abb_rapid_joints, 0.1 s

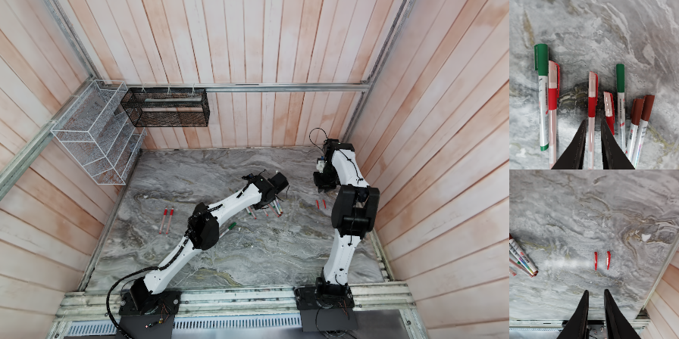R joints -8 116 103 -78 1 -8, 382 -360 115, -1 0 -100, -1 -100 0, 21. L joints -52 155 148 -71 -23 -79, 393 -94 29, 42 10 -90, 46 -88 12, 21. Camera -122 -56 889, 63 -2 -78, -3 -100 0
T_ROB_R: MoveAbsJ [-8.3,115.9,103.4,-77.6,0.6,-7.8], vmax, fine, tool0;
T_ROB_R: g_MoveTo 21.4;
T_ROB_L: MoveAbsJ [-51.6,155.1,147.7,-71.2,-22.9,-79.0], vmax, fine, tool0;
T_ROB_L: g_MoveTo 20.6;

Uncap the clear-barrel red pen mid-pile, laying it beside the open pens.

T_ROB_R: g_MoveTo 21.6;
T_ROB_L: MoveAbsJ [-51.9,156.8,148.0,-71.5,-23.0,-78.8], vmax, fine, tool0;
